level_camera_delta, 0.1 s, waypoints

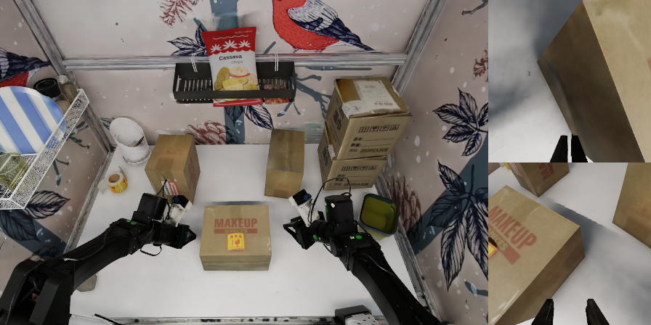R 129 751 397, -60 61 52, 75 19 64, 27. L -176 814 391, 58 77 28, 79 -45 -41, 0. Camera 909, -1 76 65, 100 1 0

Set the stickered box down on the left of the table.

R496494504525476494501 L500500500499500500500
